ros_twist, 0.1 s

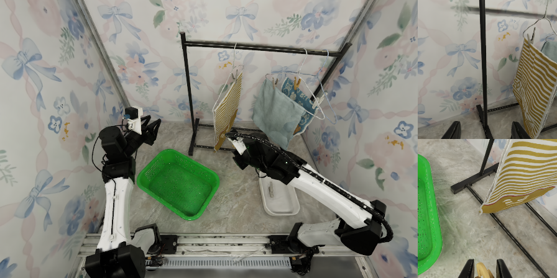R 299 -43 309, 72 37 -59, 61 -74 29, 19. L 361 286 413, 90 -43 -1, -43 -90 1, 43. Camera -119 76 893, 63 -1 -78, 0 -100 1

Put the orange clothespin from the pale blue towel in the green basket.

right_twist: {linear: {x: -0.021, y: 0.080, z: -0.049}, angular: {x: -0.02, y: 0.16, z: 0.07}}
right_gripper: {position: 0.000}
left_twist: {linear: {x: 0.000, y: 0.000, z: 0.000}, angular: {x: 0.00, y: 0.00, z: 0.00}}
left_gripper: {position: 0.044}
